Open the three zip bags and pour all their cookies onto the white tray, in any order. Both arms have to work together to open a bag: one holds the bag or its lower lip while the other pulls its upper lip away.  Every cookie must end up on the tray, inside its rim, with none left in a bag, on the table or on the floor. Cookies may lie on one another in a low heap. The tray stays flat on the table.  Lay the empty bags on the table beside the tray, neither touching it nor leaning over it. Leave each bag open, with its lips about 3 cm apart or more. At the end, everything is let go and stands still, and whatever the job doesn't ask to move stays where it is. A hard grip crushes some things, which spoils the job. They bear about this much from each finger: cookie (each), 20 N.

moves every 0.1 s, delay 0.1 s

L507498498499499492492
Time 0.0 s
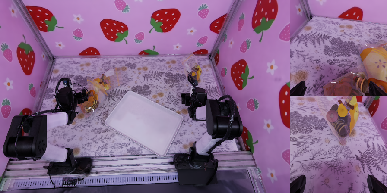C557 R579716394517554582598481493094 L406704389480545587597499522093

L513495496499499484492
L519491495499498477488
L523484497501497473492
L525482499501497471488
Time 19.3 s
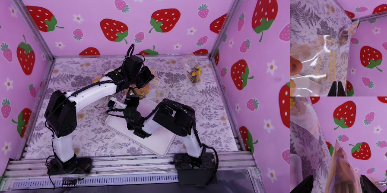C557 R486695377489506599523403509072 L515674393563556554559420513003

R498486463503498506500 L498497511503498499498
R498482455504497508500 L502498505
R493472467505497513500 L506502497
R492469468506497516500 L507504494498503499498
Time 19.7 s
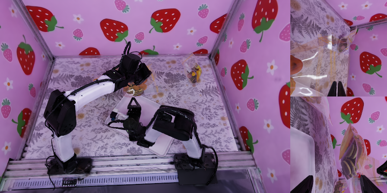C557 R489701365491509599513401510072 L512672398561552560558419510003

R494470466505497518500 L506506494497502500498
R497473458505497518500 L505507494497502500498
R501473460504498522500 L501506487500510502498
R507472467503500526500 L497505481503517503498
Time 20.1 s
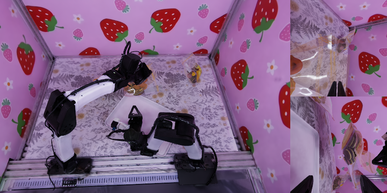C557 R491701355490508599511401509072 L512671398561551560558419510003

R517470487501504533493 L493505476506522505498
R522470502499505537493 L488502473508525505498
R525472514498506540491 L485493473511526504498
R527476520497506540495 L485488473512527504498
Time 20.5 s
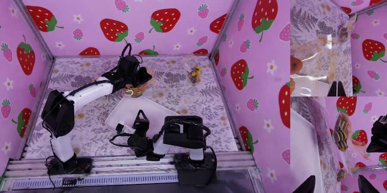C557 R502697352497507600530405507063 L511675392571553547563422493003

R514481514498503532500 L489489477510521502498
R511484514497501532494 L490493475509522503498
R512485516497500533494 L488500472508523505498
R506485513498498529500 L489503476505519504498
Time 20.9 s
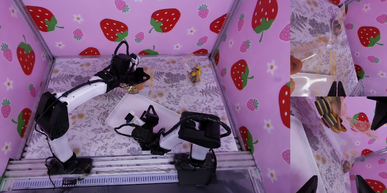C557 R511695357506510599547412506057 L510671388578549539561425474003

R509484516498499530495 L485508471505517504498
R509485518497499532495 L482512465505517504498
R503484514498498528500 L484510469503514503498
R504483514499499529495 L483513469503510501498
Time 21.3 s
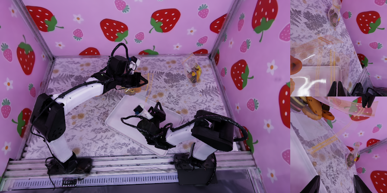C557 R522694364513516598565424504051 L507674380581551528559430460003

R502486514499498528495 L482518468502507500498
R504485516499498528500 L480523465501506500498
R507482519500499530495 L483524467502504501498
R506482520500499531495 L488523469505503501498
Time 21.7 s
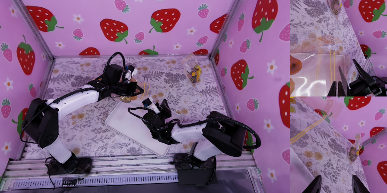C557 R529694368517522596575434502045 L501682371581554524559431458003

R502482519501498529500 L490521473506502501498
R504481524501499531500 L497526478509500507498
R504478528501500534500 L503531483512498512498
R507475535502501537495 L506531488515496516498
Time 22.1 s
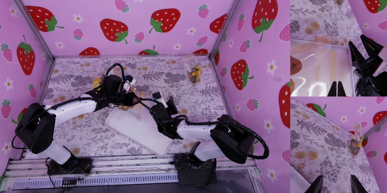C557 R538696372521530593584445499043 L500690364579557525561435455003

R503470539504501539495 L506531492515495518498
R500469542504500539500 L502526499514494518498
R498468544505500538500 L499525502512493518498
R496468547505500537500 L497523504510493518498
